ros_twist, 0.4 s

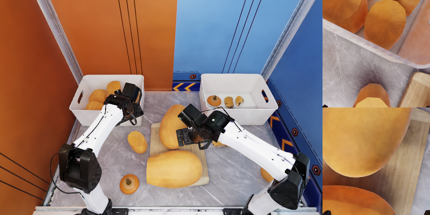R 271 -64 203, 39 12 -91, 20 -98 -4, 93. L 400 225 192, 48 13 -87, 43 -90 10, 93. Camera -129 57 873, 65 1 -76, 0 -100 -1

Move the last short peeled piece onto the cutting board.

right_twist: {linear: {x: -0.020, y: -0.114, z: -0.013}, angular: {x: 0.02, y: 0.05, z: -0.17}}
right_gripper: {position: 0.093}
left_twist: {linear: {x: -0.082, y: -0.046, z: -0.063}, angular: {x: 0.01, y: 0.12, z: 0.12}}
left_gripper: {position: 0.093}
